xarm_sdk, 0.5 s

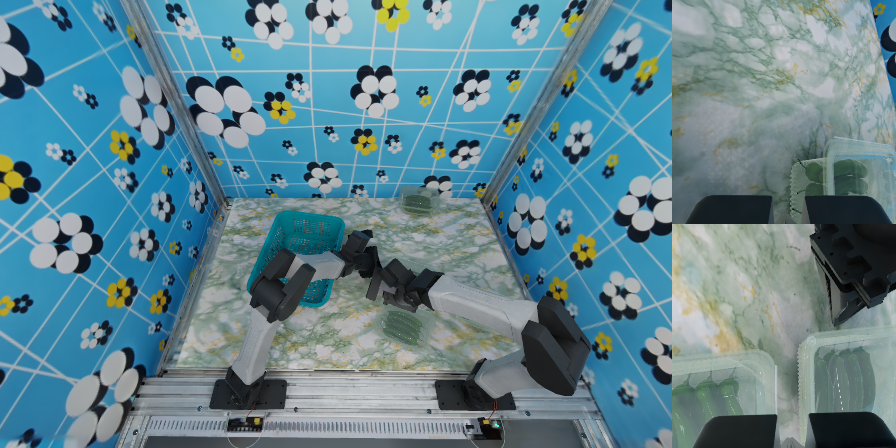R 243 -160 67, 41 2 -91, 86 -34 38, 0. L 354 -98 21, 31 -73 -61, -25 -68 68, 0. Camera -123 60 875, 64 1 -77, 0 -100 -1
right.set_servo_cartesian([243.4, -160.4, 67.0, 157.4, -8.8, 72.1])
right.set_gripper_position(0)
left.set_servo_cartesian([353.7, -98.0, 20.9, 131.8, -23.2, 3.4])
left.set_gripper_position(0)

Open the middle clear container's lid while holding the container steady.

right.set_servo_cartesian([262.1, -172.8, 55.8, 147.6, -8.3, 73.5])
left.set_servo_cartesian([359.5, -115.2, 31.0, 130.5, -24.6, 4.3])
